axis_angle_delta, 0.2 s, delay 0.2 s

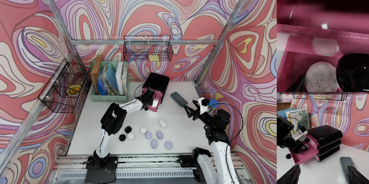R 272 -266 275, 88 47 -10, 47 -88 0, 70. L 458 -19 95, 70 -20 -68, -28 -96 -1, 52. Camera -127 67 881, 64 -1 -77, -1 -100 0

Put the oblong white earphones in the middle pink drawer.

right position: 0.1 0.0 -0.2; rotation: 0.54 0.74 -0.40 0.4; gripper: 7.1
left position: -1.7 0.9 1.9; rotation: -0.13 0.30 -0.94 1.1; gripper: 6.3
